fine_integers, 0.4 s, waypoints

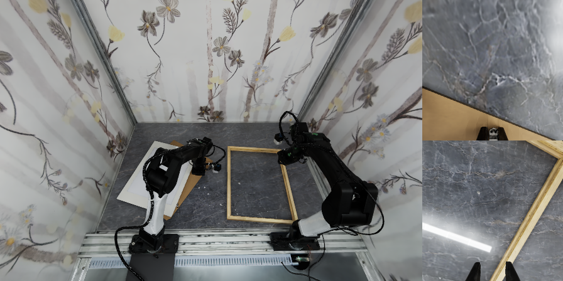R 321 -291 166, 25 9 -96, 34 -94 0, 18. L 342 120 16, 0 0 -100, -100 9 0, 8. Camera -137 74 880, 64 -2 -77, -2 -100 1
32134,-29142,16633,-30220,-5299,-4054,1823,34189,11974,1562,-21184,23132,0,771

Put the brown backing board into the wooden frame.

32132,-29142,16635,-30221,-5290,-4054,1682,33722,8283,1866,-21186,23139,-1,0
